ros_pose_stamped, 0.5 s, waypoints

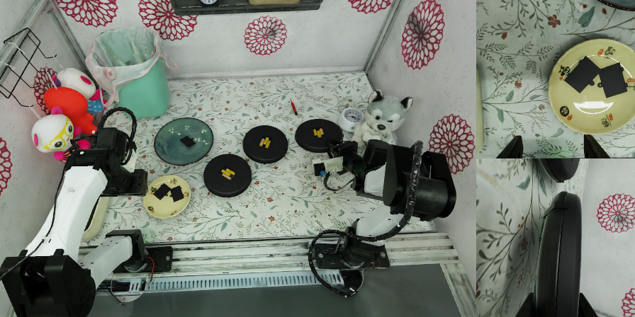R 339 -296 68, 84 39 -37, 34 16 93, 30. L 173 307 115, 23 1 -97, 1 -100 0, 52. Camera -198 -1 832, 55 1 -84, -1 -100 -2
right_pose: {position: {x: 0.3393, y: -0.2956, z: 0.0682}, orientation: {x: 0.443, y: 0.700, z: 0.472, w: 0.302}}
right_gripper: {position: 0.0305}
left_pose: {position: {x: 0.1731, y: 0.3071, z: 0.1146}, orientation: {x: -0.993, y: -0.004, z: -0.118, w: 0.002}}
left_gripper: {position: 0.0524}

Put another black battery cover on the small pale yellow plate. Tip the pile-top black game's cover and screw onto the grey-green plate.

right_pose: {position: {x: 0.3291, y: -0.2916, z: 0.0456}, orientation: {x: 0.436, y: 0.699, z: 0.485, w: 0.292}}
right_gripper: {position: 0.0000}
left_gripper: {position: 0.0532}
